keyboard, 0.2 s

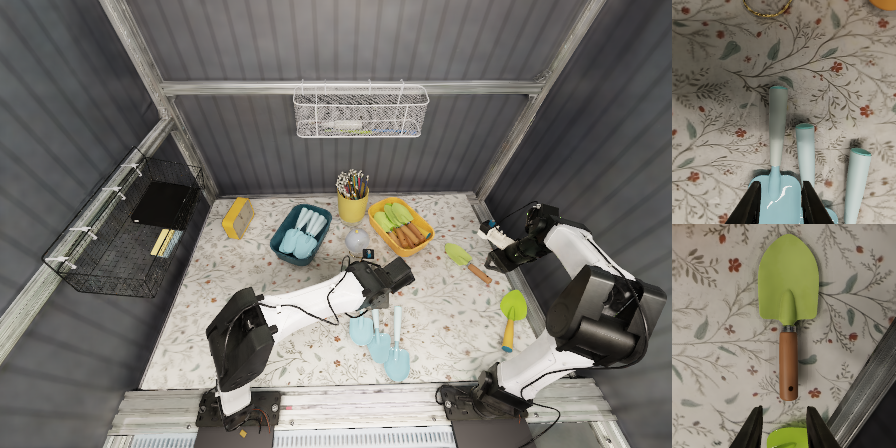R 480 694 403, -12 96 24, 89 0 46, 34. L 81 691 301, 5 92 40, 100 -3 -6, 31. Camera 799, -1 78 63, 100 1 0

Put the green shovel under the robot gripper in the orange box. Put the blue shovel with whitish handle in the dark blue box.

R> f5 x1 L> d1 f5 w1
